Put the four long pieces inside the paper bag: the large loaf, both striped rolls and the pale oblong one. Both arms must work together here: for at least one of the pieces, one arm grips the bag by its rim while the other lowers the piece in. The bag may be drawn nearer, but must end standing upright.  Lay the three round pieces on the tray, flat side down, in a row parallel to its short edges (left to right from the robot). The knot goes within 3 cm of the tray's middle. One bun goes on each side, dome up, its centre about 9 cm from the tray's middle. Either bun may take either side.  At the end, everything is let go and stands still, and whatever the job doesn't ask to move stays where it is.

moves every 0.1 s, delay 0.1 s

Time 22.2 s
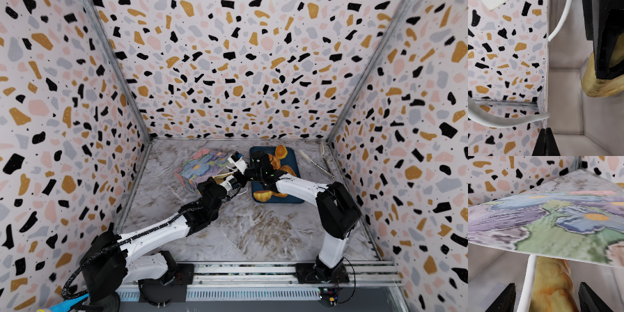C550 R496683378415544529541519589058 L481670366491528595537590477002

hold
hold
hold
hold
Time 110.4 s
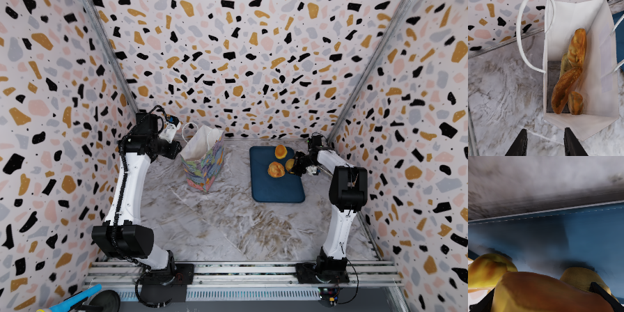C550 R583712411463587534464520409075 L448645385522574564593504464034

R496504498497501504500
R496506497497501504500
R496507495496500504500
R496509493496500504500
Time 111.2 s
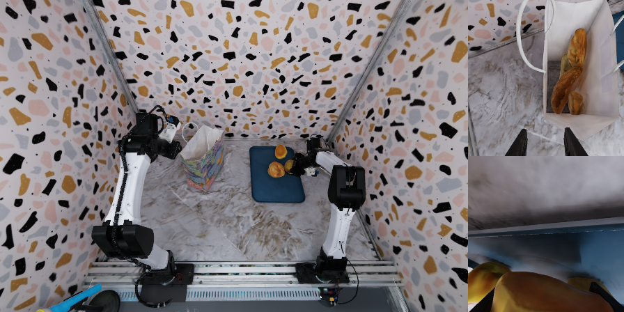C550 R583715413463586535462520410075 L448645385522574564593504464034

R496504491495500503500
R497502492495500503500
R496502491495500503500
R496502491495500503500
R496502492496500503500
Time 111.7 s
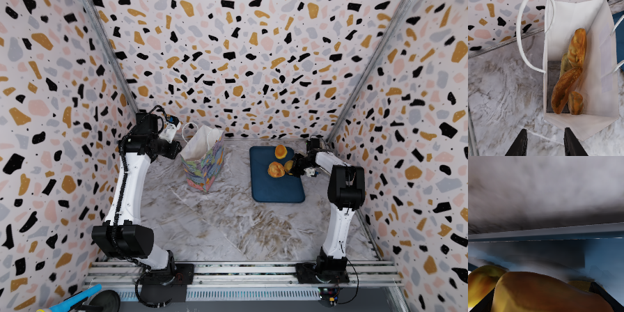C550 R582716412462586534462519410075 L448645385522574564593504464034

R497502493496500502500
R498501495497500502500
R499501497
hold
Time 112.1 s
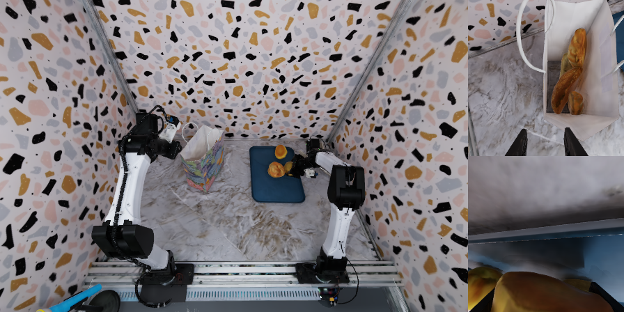C550 R582717410460586531461515409075 L448645385522574564593504464034

hold
R500499502
R500498502
R501498502
R501498502
R500498502
R501498502
R500498502
R500498502
R501498502
R500498502
R500499502
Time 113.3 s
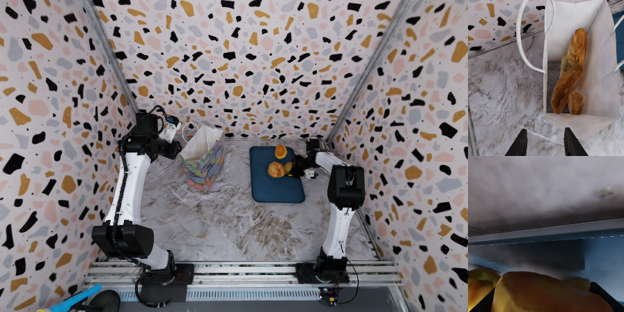C550 R581717410460586531461515409075 L448645385522574564593504464034

hold
hold
hold
R500500500500500500524
R500500500500500500524
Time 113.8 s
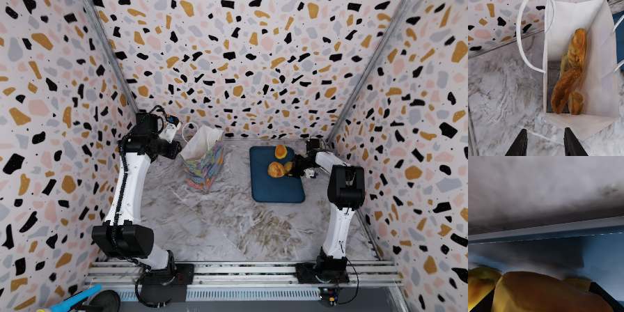C550 R581717410460586531461515409079 L448645385522574564593504464034

R500501499500500500515
R500501499
hold
hold
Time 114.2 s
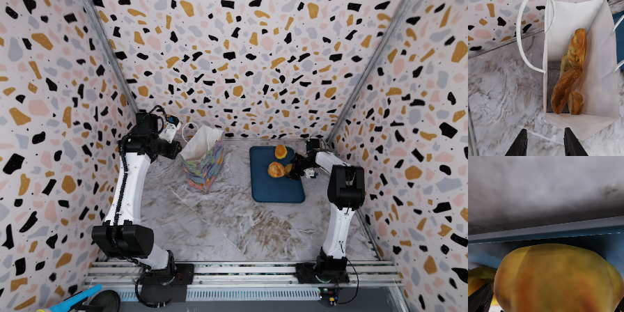C550 R581717411460586531461515409098 L448645385522574564593504464034

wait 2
R500502495498499500500
R499503491496499500500
R502491487496498499500
R506478485497497499500
R509463488501493497500
R512447495507489496500
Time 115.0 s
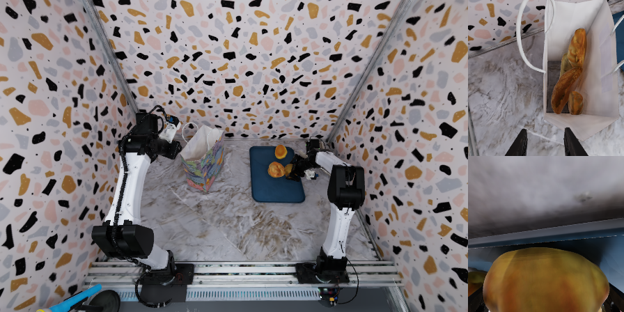C550 R582717408460588527463511408098 L448645385522574564593504464034

R510443501512484494500
R506448504514479492500
R502461503513476491500
R500472502512475490500
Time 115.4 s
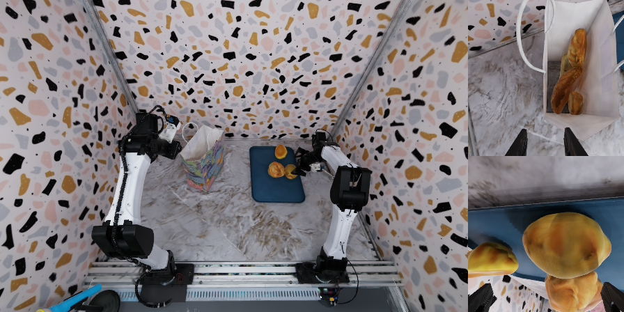C550 R585704411461587531479524405098 L448645385522574564593504464034

R499480502512474490500
R499486503511474490500
R499490505511474489500
R498493506511474489500
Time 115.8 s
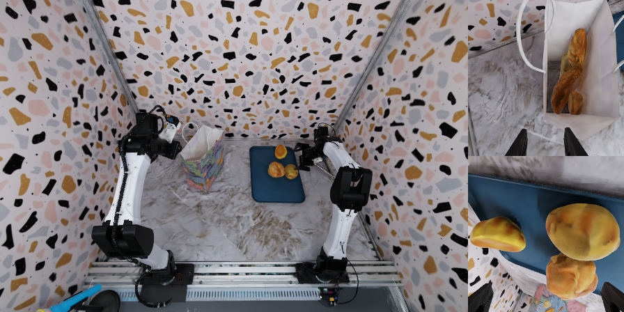C550 R585698413461586533500535406098 L448645385522574564593504464034

R498497506510474489500
R499499506510474489500
R498498507510474488500
R497498506511473488500
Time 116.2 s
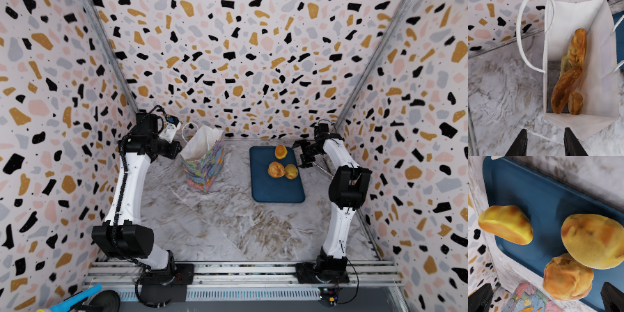C550 R585696416462586533525544414098 L448645385522574564593504464034

R496498507511473488500
R496498507511473488500
R496499507511474488500
R496500506511474488500
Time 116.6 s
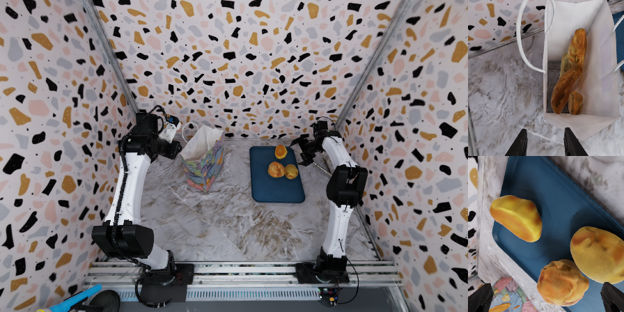C550 R585695419461586534548550428098 L448645385522574564593504464034

R497500506512474487500
R497499508512474487500
R497499508512474487500
R496499509512474487500
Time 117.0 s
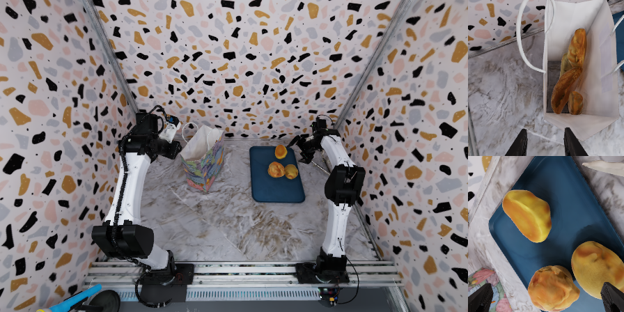C550 R584694421462586535568551447098 L448645385522574564593504464034

R496501507512474487500
R496501507512474487500
R496501507512474487500
R496500508512474487500
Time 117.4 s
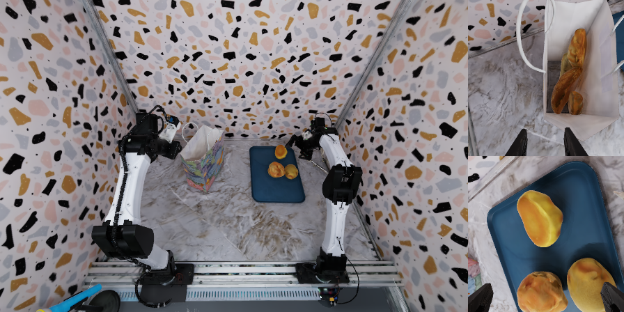C550 R583694424462585536582549471098 L448645385522574564593504464034

R496501508513474487500
R495501507513474487500
R495502507512474487500
R495500510513475487500
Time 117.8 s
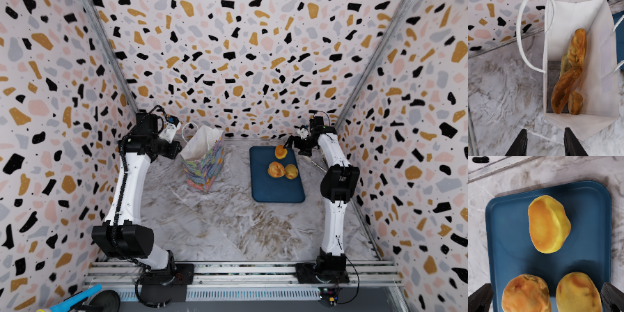C550 R582694427462585537591542497098 L448645385522574564593504464034

R495500509513475486500
R496502507512475486500
R496502507513475486500
R496502508513475487500
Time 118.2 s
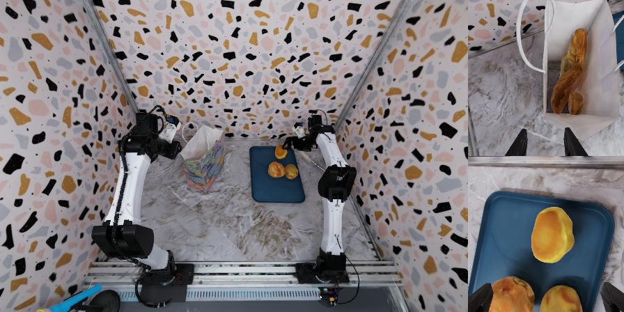C550 R581694430462584539592531523098 L448645385522574564593504464034

R495503508513475486500
R495502510514475486500
R494502509514475486500
R494502510514476486500
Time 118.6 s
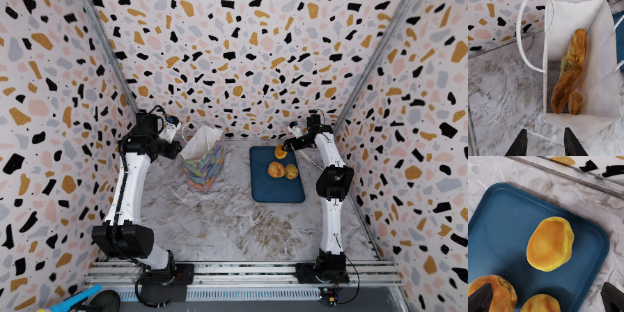C550 R580695432462583540587516547098 L448645385522574564593504464034

R495501512514477487500
R495501513515478487500
R495503512513481489500
R494504511511483490500
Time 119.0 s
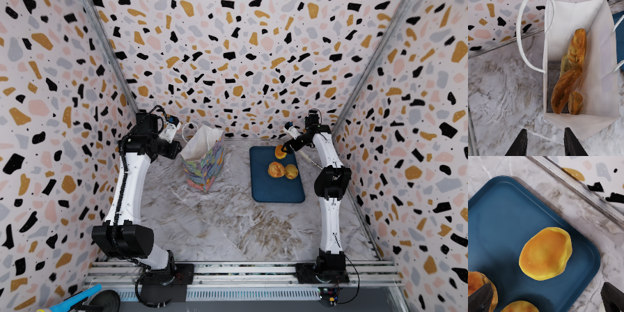C550 R579695435462582543574499567098 L448645385522574564593504464034

R495505509508488492500
R495508507506491494500
R495508504504493495500
R496509504503495496500
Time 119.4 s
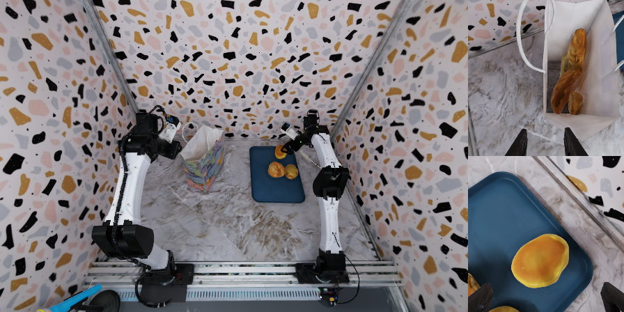C550 R578697437462582544567492573098 L448645385522574564593504464034

R497505503502496497500
R497505502501498498500
R498506501
R498504501
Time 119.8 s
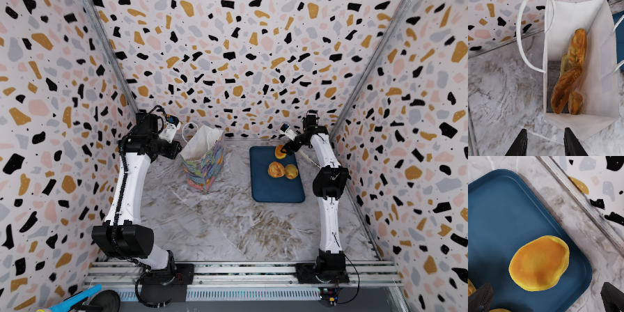C550 R578697437462581544565490575098 L448645385522574564593504464034

R498504501
R498504501
R498504500
R499504500
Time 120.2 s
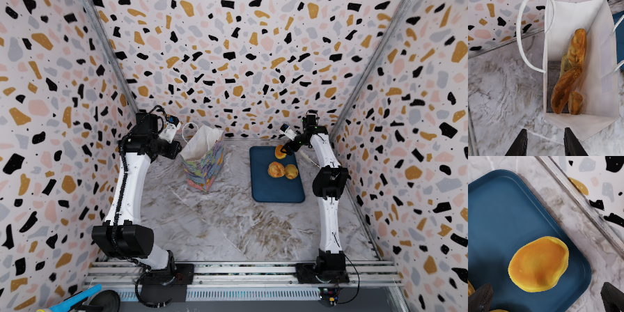C550 R577697438462581544565489576098 L448645385522574564593504464034

R500504500
hold
hold
hold
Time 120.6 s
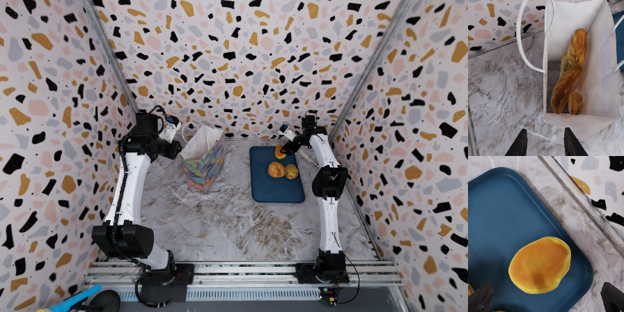C550 R577698438463582544564489576098 L448645385522574564593504464034

R496508505501500500500
R492516509503500500500
R490526509502499500500
R489528507
R491516508502500500500
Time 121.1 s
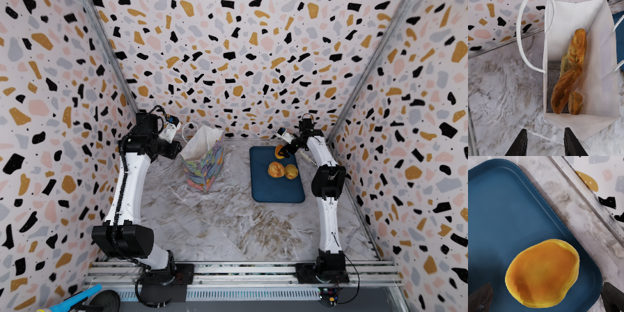C550 R575705438463582543563489577098 L448645385522574564593504464034

R494512508
R496512506
R497513504499501501500
R497513503
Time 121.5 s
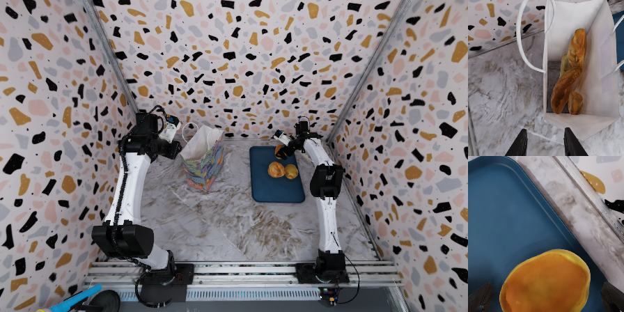C550 R573710440463582544562487577098 L448645385522574564593504464034

R497509503
R496503503
R496499504
R497498504
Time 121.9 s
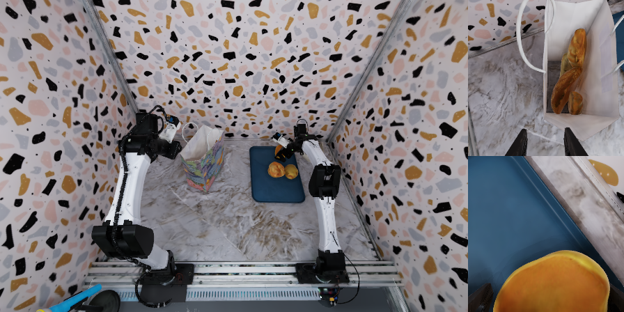C550 R573715440463583542562488577098 L448645385522574564593504464034

R497501502
R498504501
R498504500
R498503500
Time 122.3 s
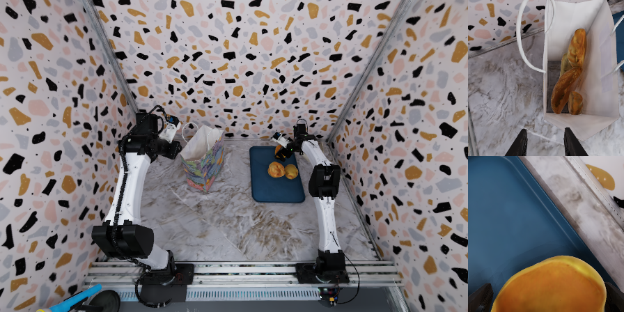C550 R572715441462582544562487577098 L448645385522574564593504464034

R498502500
R498502499
R498502499498501501494
R498502499498501501494
R499501499498501501488
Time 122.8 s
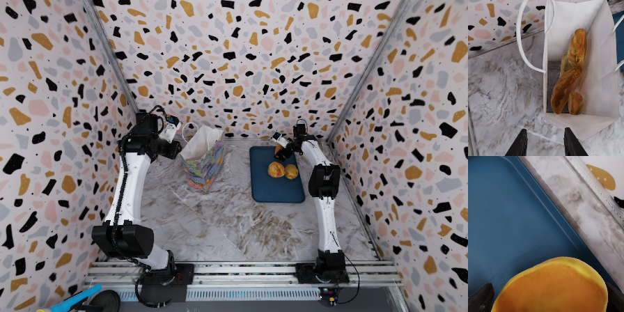C550 R572716441462582543563488577093 L448645385522574564593504464034

R499498500499501500488
R500493501500501500488
R500493501501500500488
R500496500501500500488
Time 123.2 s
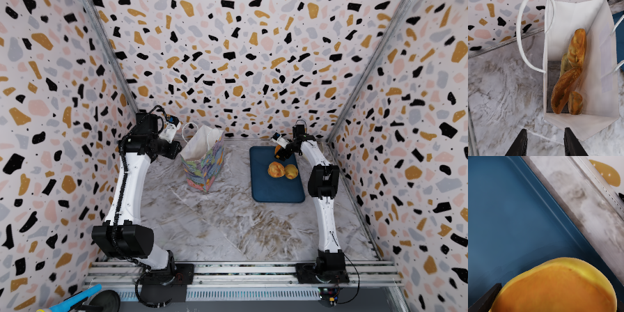C550 R572716441463582543563489577078 L448645385522574564593504464034

R500499499500500500488
R500499499500500500488
R500499499500500500494
R500499499500500500494
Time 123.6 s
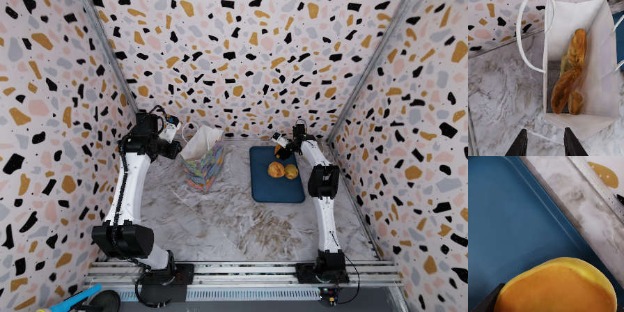C550 R572716441463582543563489577073 L448645385522574564593504464034

R500499499500500500494
R500499500500500500504
R500498500
R500497501
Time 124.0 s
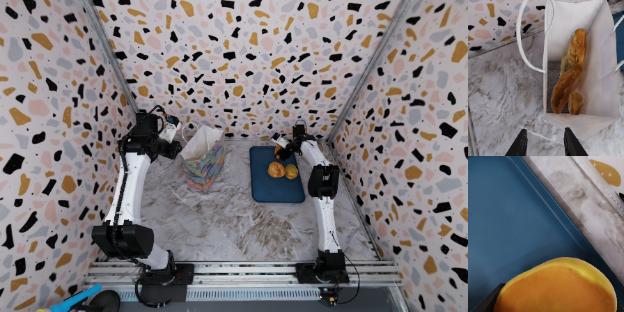C550 R572716441463583542563489577073 L448645385522574564593504464034

R500497501
R500497501
R500497501
R500497501
R500497501
R500497501
R500497501
R500497501
R500497501
R500497501
R500497501
R500497501
R500497501
R500497501
R500497501
R500498501
R500498501
R500498501
R500498501
R500498501
R500498501
R500498501
R500498501
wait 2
R501489498498506499500
R502480495495512499500
R490469490493518498500
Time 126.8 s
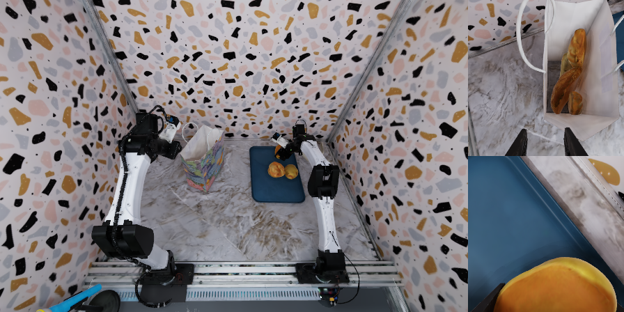C550 R572716441464583543565490575073 L448645385522574564593504464034

R477461484492522498500
R469461478491524499500
R467466474491526499500
R474475472491528499500
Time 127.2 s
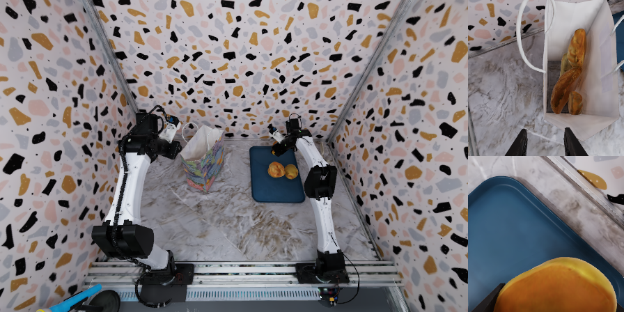C550 R563704438473585544577492563073 L448645385522574564593504464034

R483482472491531499500
R490490471491532499500
R492496469490532499500
R493500468491532498500
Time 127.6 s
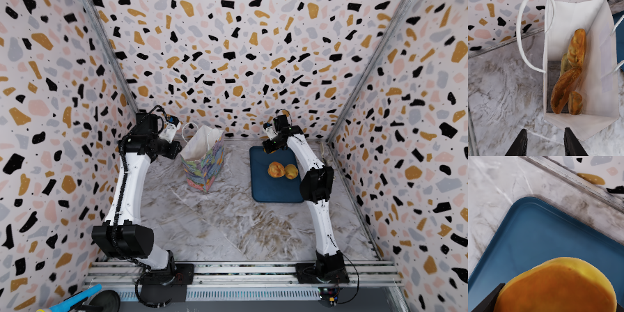C550 R553695431483587546590495542073 L448645385522574564593504464034

R494501468492532498500
R496502467493532498500
R498501467495532498500
R502503468496532497500
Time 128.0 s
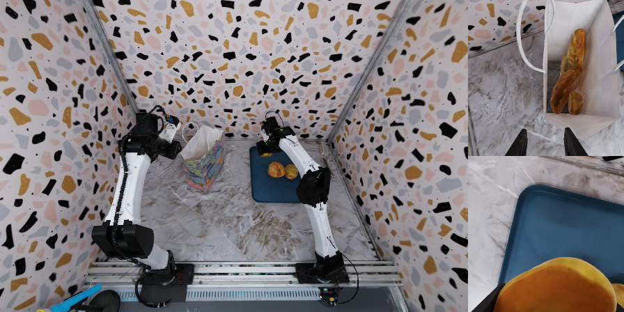C550 R546693422495590544598497517073 L448645385522574564593504464034

R504504468497532497500
R506506469498532496500
R507508468499532496500
R509510468500531495500
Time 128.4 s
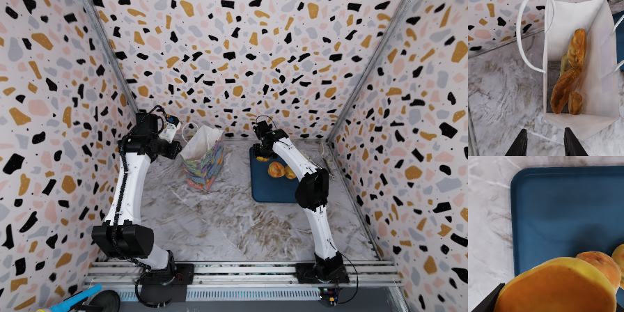C550 R543692413507590543599497490073 L448645385522574564593504464034

R511511468501531495500
R513512469502530494500
R514513471502529493500
R516515472503527493500
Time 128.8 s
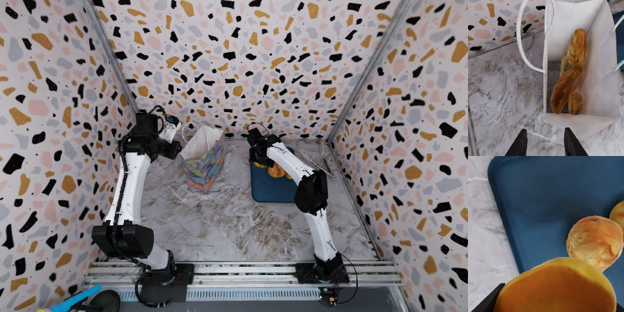C550 R541694403520589540592497461073 L448645385522574564593504464034

R517516473503525492500
R520518473503524492500
R519516477504522492500
R520517478503520491500
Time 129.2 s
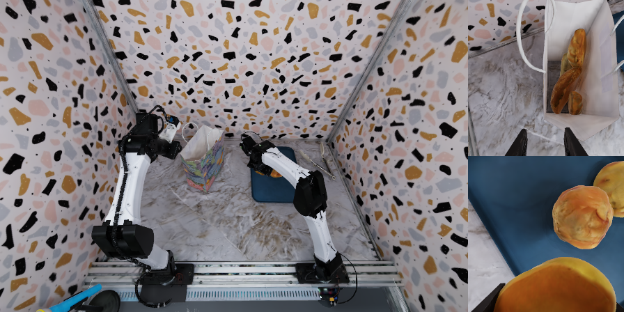C550 R542699397529588537583496444073 L448645385522574564593504464034

R520518480503518491500
R520520481503516491500
R521523482502514490500
R519522486502510491500
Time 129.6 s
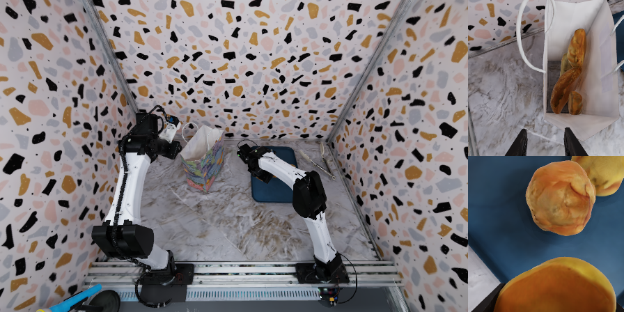C550 R544704392538586534573495432073 L448645385522574564593504464034

R518520491501507491500
R517519493500505492500
R516516495500503492500
R516517495499502492500
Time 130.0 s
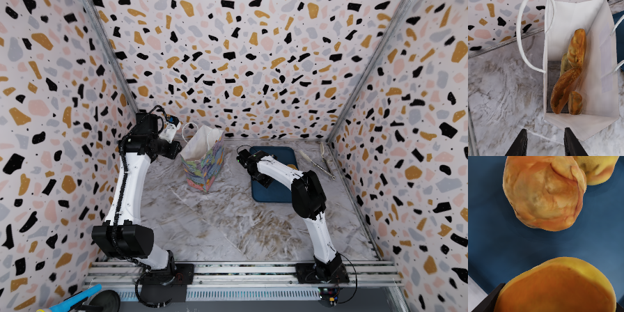C550 R546709390541585533568496426073 L448645385522574564593504464034

R516517494498501491500
R516514495498501491500
R517515494498501491500
R518517493497501490500
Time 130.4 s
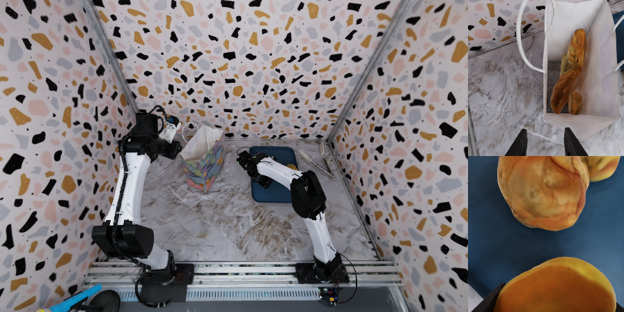C550 R546711390541585534567497426073 L448645385522574564593504464034

R519517492496501490500
R518514494496501491500
R517513494496501491500
R517513493496501490500
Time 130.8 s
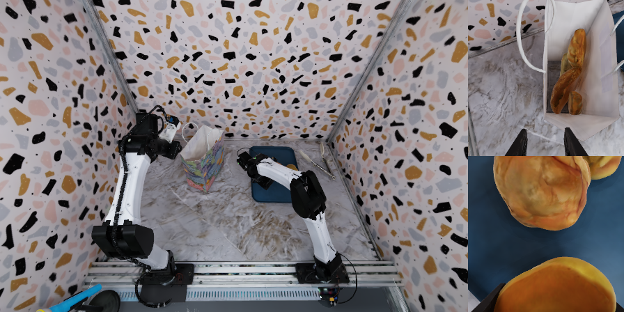C550 R546712390541585534567497426073 L448645385522574564593504464034

R516513492496500490500
R517513492496501490500
R515513493496501491500
R511511494496500493500
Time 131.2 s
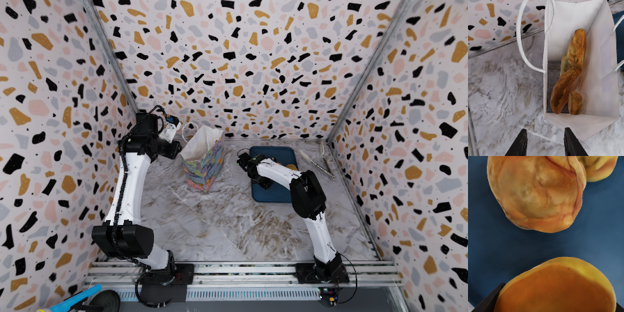C550 R547713389543584534567495426073 L448645385522574564593504464034

R508509495496500495500
R505507495497500497500
R503503497
hold
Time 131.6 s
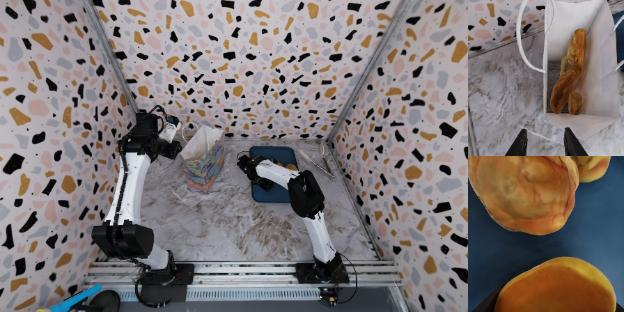C550 R550715388547582531567490426073 L448645385522574564593504464034

hold
hold
hold
R500500500500500500526
R499500500500500500526
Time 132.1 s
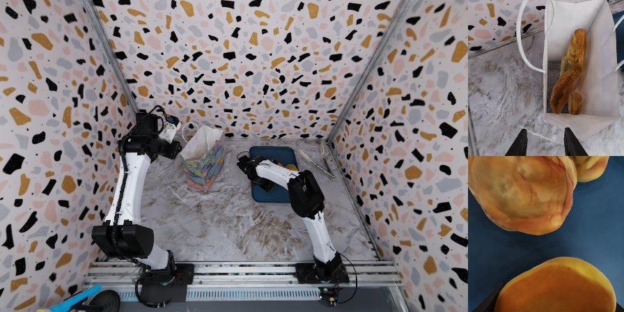C550 R550715388548582531567489426077 L448645385522574564593504464034

R499500500500500500517
hold
hold
hold
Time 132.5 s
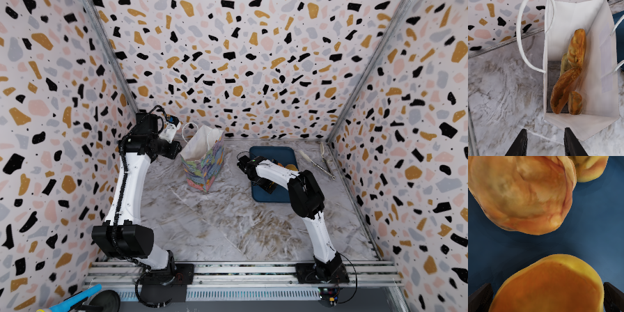C550 R550715387548582531567489426098 L448645385522574564593504464034

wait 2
R502499497498500499500
R505499493497501498500
R501487493498500498500
R495474494
R483457504505494502500
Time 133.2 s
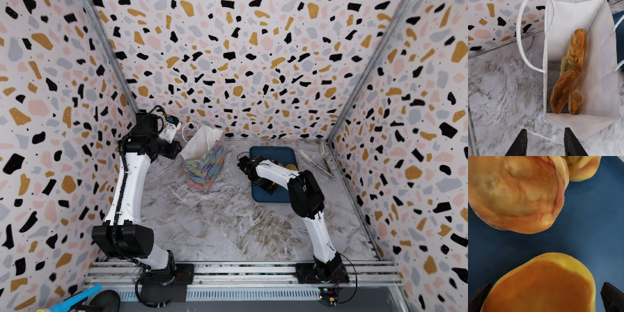C550 R551714386550582528566485426098 L448645385522574564593504464034

R473443513511490506500
R475446514515484506500
R480447514517480507500
R487452515520478506500
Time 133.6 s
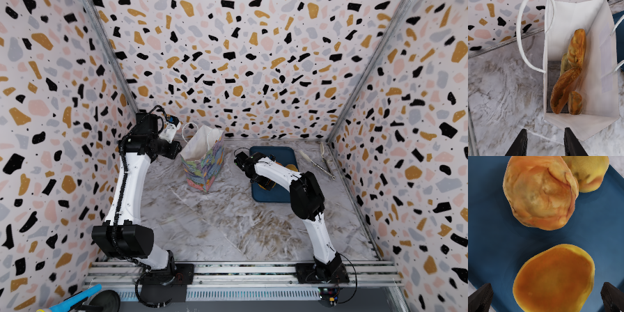C550 R546705388545581537572491432098 L448645385522574564593504464034

R488460517522477506500
R487468516523477505500
R484471516525476505500
R482469514527476505500
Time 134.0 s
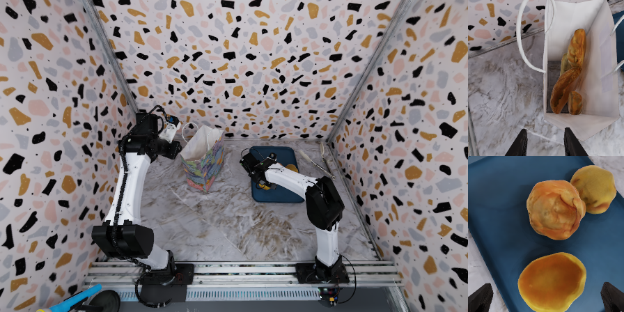C550 R547700388535576555585499447098 L448645385522574564593504464034

R481466513529476505500
R482463511530477506500
R483461508531478506500
R485459504532479506500
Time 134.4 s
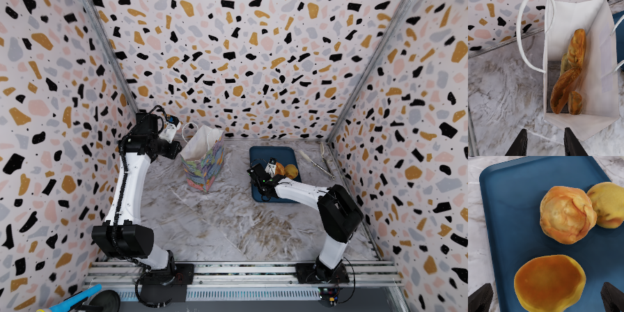C550 R547701385522566572595503468098 L448645385522574564593504464034

R485457501534479506500
R486455497535480506500
R488453494536480506500
R490453491535481507500
